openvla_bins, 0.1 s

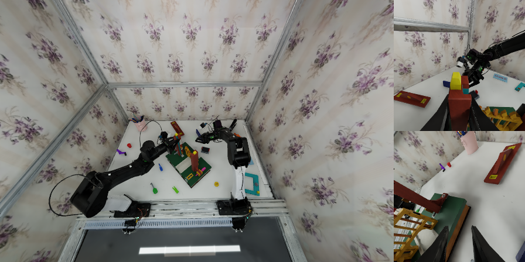R 6 67 956, -92 23 33, 26 -28 92, 33. L -128 52 792, 73 -49 47, 68 55 -49, 24. Camera 883, 0 -65 -76

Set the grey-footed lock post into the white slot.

133 121 133 131 135 128 103 128 128 128 128 128 128 0
